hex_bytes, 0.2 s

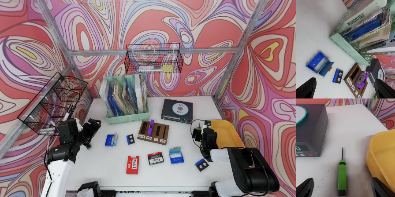R 340 786 450, 21 50 84, 97 1 -25, 86. L -312 600 373, 10 61 79, 59 -67 44, 89. Camera 843, -2 71 70, 100 3 0

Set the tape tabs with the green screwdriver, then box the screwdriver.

80F7FE80380B81180F166800800800800800800014
